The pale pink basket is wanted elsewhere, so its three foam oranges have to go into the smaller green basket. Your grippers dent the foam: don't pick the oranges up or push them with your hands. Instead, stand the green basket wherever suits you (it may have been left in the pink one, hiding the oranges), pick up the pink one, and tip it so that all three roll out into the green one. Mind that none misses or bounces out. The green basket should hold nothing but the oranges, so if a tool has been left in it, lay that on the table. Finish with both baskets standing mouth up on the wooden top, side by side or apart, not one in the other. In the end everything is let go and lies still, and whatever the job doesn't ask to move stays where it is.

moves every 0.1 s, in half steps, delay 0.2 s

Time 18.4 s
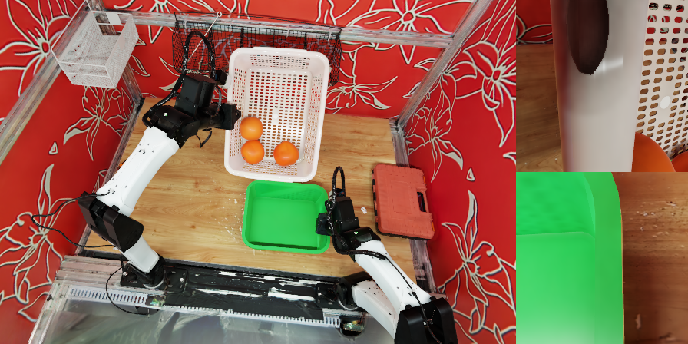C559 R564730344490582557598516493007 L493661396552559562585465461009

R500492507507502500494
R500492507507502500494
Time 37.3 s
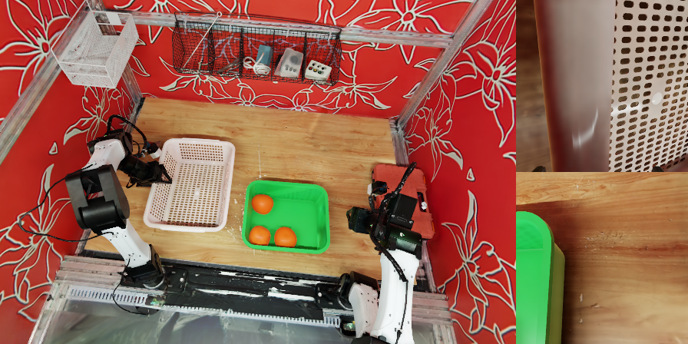C559 R585705337491579561598517494060 L426728372543590504590457496056

L471446495
L466430489
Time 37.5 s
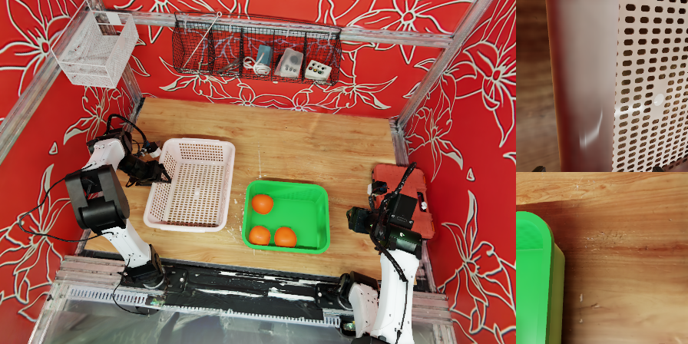C559 R585705337491579561598517494060 L425726373543590505590458495056

L466422482
L471424472494502498500
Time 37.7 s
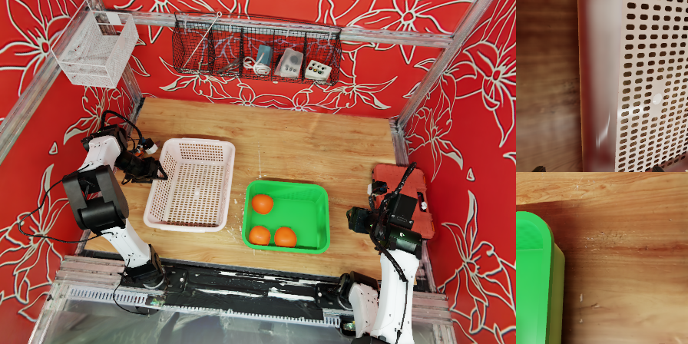C559 R585705337491579561598517494060 L421721374542591508591459495056

L473428469492504497500
L483446469491504496500
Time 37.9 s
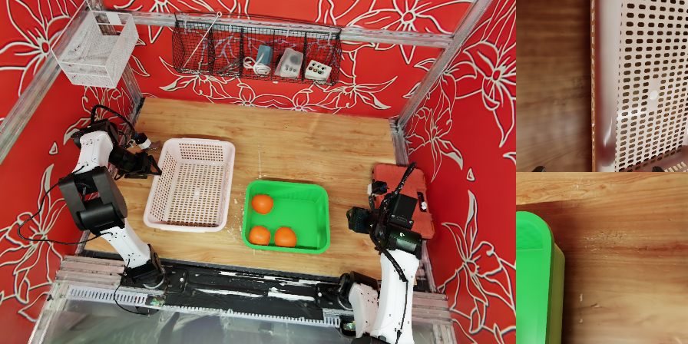C559 R585705337491579561598517494060 L418714375541591509591459495056

L492464471491504496500
L502486474489504494500
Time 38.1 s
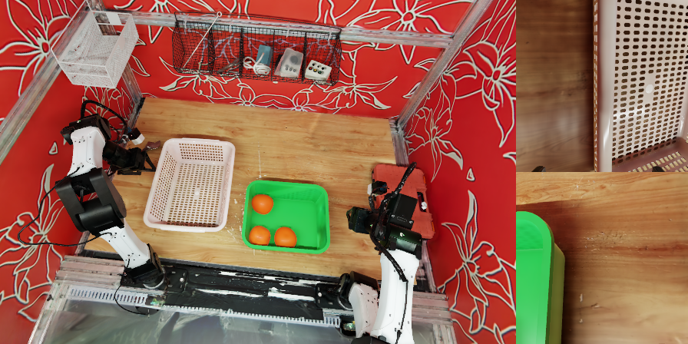C559 R585705337491579561598517494060 L415708374540591510591460495056

L506500479489504494500
L505504486491504496500
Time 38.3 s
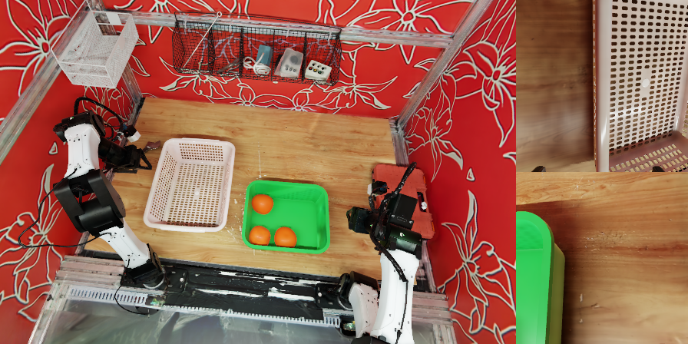C559 R585705337491579561598517494060 L415706373541591509591459495056

L502504491494502495500
L502506494495502496500
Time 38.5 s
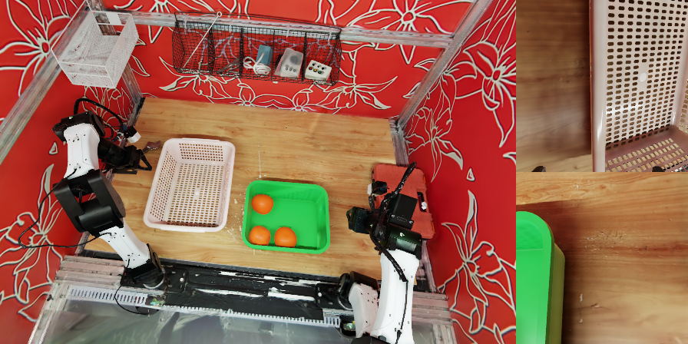C559 R585705337491579561598517494060 L415706372541591507591459495056

L502508494495502496500
L501508496
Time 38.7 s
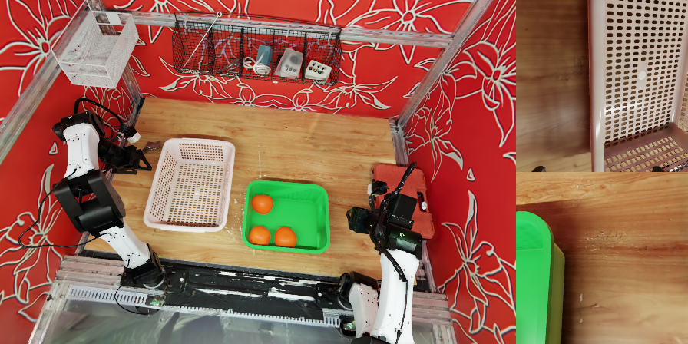C559 R585705337491579561598517494060 L415706372542591507591459495056

L500508497
L501504498
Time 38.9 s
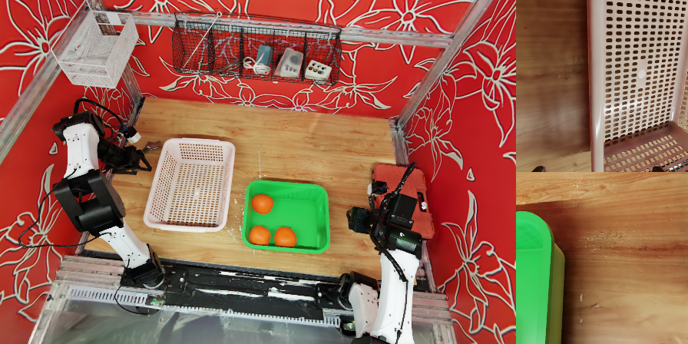C559 R585705337491579561598517494060 L415706371542591506591458494056

hold
hold
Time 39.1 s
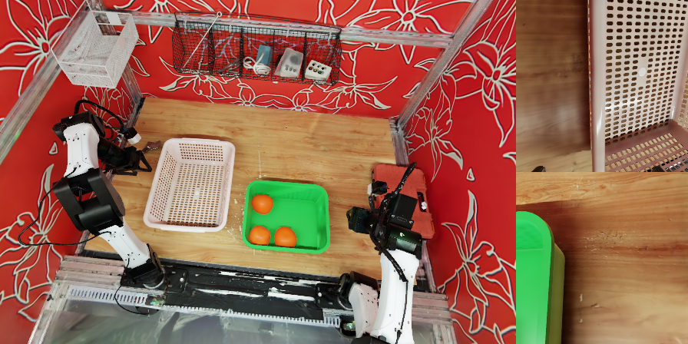C559 R585705337491579561598517494060 L415707371543590505590458495056

hold
hold
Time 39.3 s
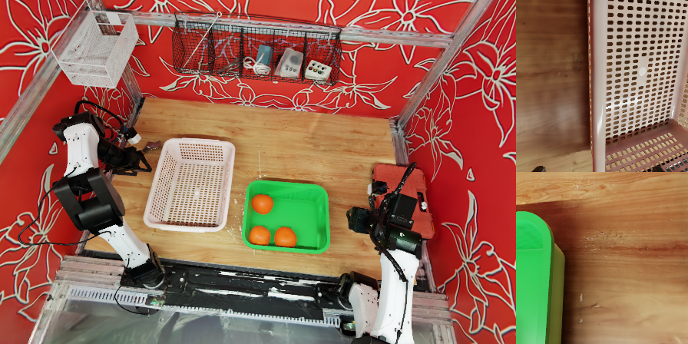C559 R585705337491579561598517494060 L415707371543590505590458495056

hold
hold
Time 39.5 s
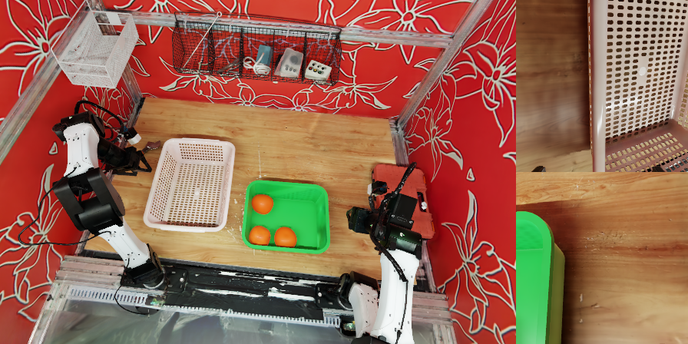C559 R585705337491579561598517494060 L415707371543590505590458495056

hold
hold
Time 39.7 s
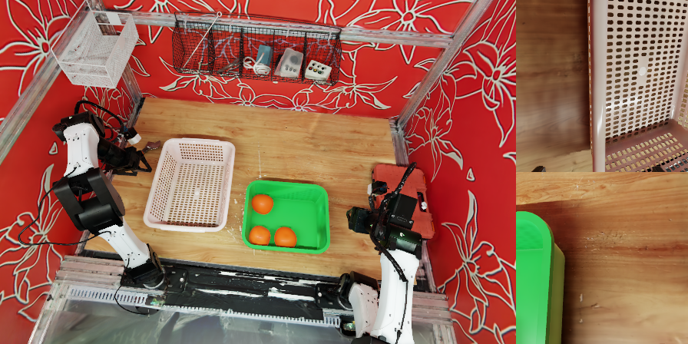C559 R585705337491579561598517494060 L415707371543590505590458495056

hold
hold
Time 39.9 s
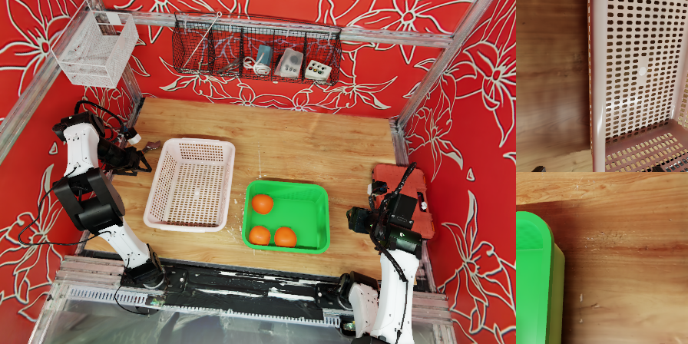C559 R585705337491579561598517494060 L415707371543590505590458495056

hold
hold
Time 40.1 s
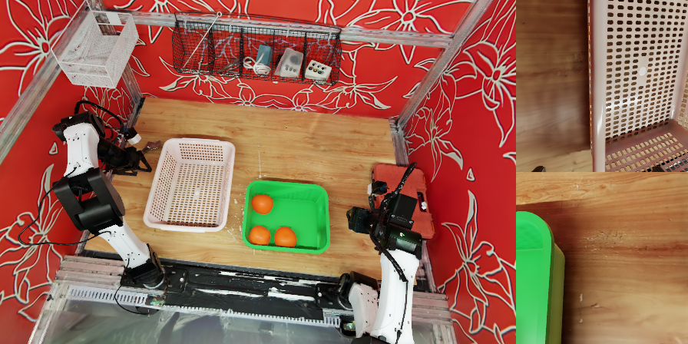C559 R585705337491579561598517494060 L415707371543590505590458495056

hold
hold
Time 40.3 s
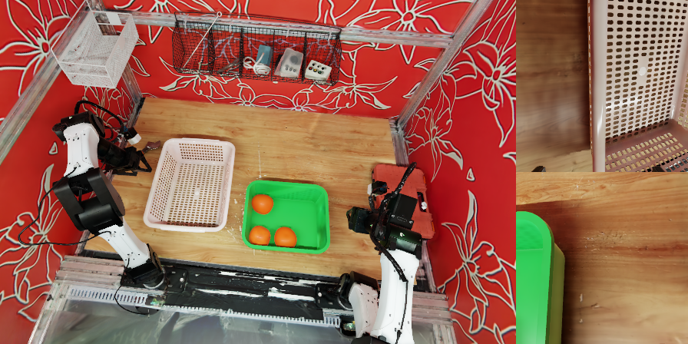C559 R585705337491579561598517494060 L415707371543590505590458495056

done
